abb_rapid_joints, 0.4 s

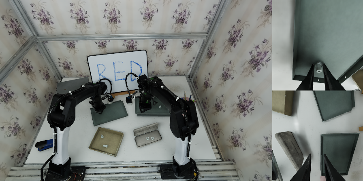R joints 24 110 96 -71 -10 -63, 328 -116 129, 0 21 -98, 100 -2 0, 28. L joints -20 126 95 -63 -1 34, 379 175 22, -4 5 -100, -80 -60 0, 18. Camera -146 -66 863, 65 -2 -76, -2 -100 0
T_ROB_R: MoveAbsJ [23.5,110.4,95.5,-71.4,-10.5,-63.5], vmax, fine, tool0;
T_ROB_R: g_MoveTo 27.7;
T_ROB_L: MoveAbsJ [-20.4,125.8,95.4,-62.8,-1.4,33.9], vmax, fine, tool0;
T_ROB_L: g_MoveTo 18.5;

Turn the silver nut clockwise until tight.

T_ROB_R: g_MoveTo 28.2;
T_ROB_L: MoveAbsJ [-20.7,125.8,95.2,-62.5,-2.1,79.1], vmax, fine, tool0;
T_ROB_L: g_MoveTo 11.3;
